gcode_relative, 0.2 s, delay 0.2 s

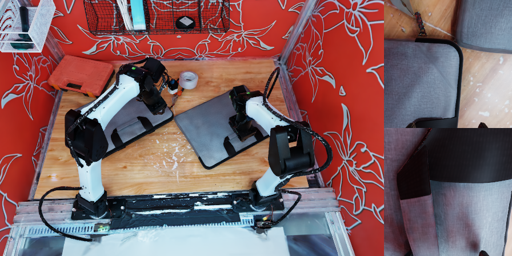R 266 -262 60, -2 -7 -100, -92 -40 5, 49. L 368 74 132, 14 -17 -97, -83 -55 -3, 49. Camera -155 -31 916, 48 -3 -88, -5 -100 1

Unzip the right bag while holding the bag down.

T1 G91 G1 X15.2 Y-29.2 Z8.9 A1.0 B-2.1 C15.6 S50.4
T2 G91 G1 X0.0 Y0.0 Z0.0 A0.0 B0.0 C0.0 S50.0
